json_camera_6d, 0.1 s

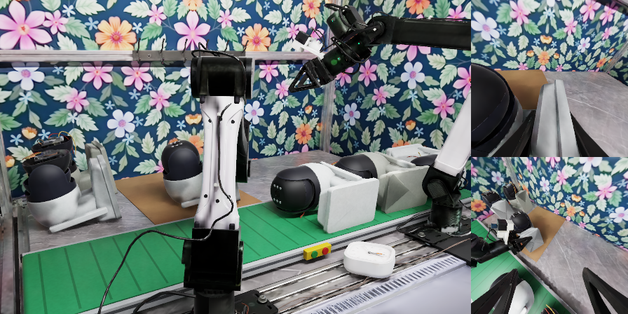R 169 -189 1020, -76 46 46, 39 -25 89, 95. L -34 2 1037, -19 -9 98, 96 -22 17, 41. Camera 411, 1 -96 -27
{"right": {"position": [0.169, -0.189, 1.020], "rotation": [-0.521, -0.853, -0.009, 0.387, -0.246, 0.888], "gripper": 0.095}, "left": {"position": [-0.034, 0.002, 1.037], "rotation": [-0.199, -0.972, -0.127, 0.960, -0.219, 0.172], "gripper": 0.041}}

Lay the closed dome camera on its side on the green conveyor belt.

{"right": {"position": [0.169, -0.189, 1.020], "rotation": [-0.522, -0.853, -0.010, 0.388, -0.248, 0.888], "gripper": 0.096}, "left": {"position": [-0.033, -0.029, 1.030], "rotation": [-0.204, -0.965, -0.167, 0.959, -0.231, 0.162], "gripper": 0.000}}
